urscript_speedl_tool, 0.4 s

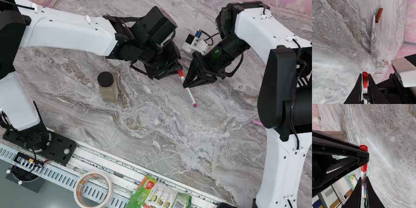R 89 622 363, -62 74 -24, 72 67 21, 9. L 62 624 415, 60 78 18, 74 -62 26, 12. Camera 703, 0 90 44, 100 0 0

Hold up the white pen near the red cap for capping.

speedl(in_tool([-0.020, 0.000, 0.004, 0.00, -0.05, 0.03]), a=5) # right
rq_move(255) # right
speedl(in_tool([0.014, 0.003, -0.001, -0.01, 0.06, 0.00]), a=5) # left
rq_move(255) # left
